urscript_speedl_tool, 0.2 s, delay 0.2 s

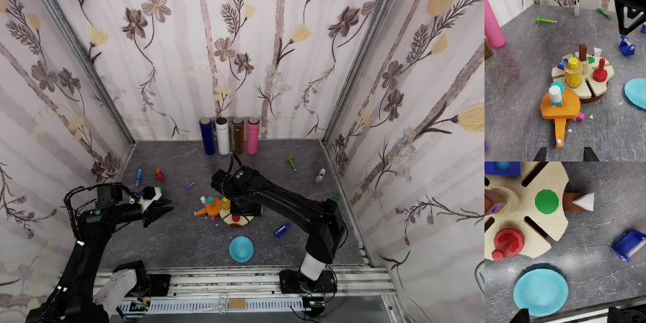R 28 703 345, 17 97 15, 98 -15 -9, 53. L -261 665 350, 83 39 41, 42 7 -91, 25. Camera 877, 0 77 64, 100 0 0

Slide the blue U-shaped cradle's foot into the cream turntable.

speedl(in_tool([-0.031, 0.058, 0.068, -0.10, 0.12, 0.70]), a=5) # right
rq_move(119) # right
speedl(in_tool([0.000, 0.000, 0.000, 0.00, 0.00, 0.00]), a=5) # left
rq_move(190) # left
